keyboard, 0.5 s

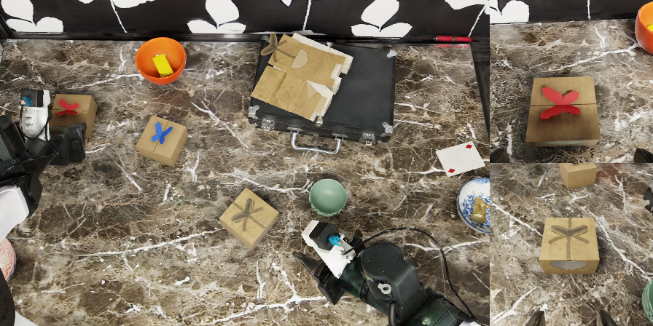R 91 829 202, -68 48 55, 63 0 77, 36. L -383 844 453, 7 55 83, 100 1 -9, 90. Camera 939, -2 92 40, 100 2 0

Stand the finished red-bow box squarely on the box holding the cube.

R> x1 L> a3 w2
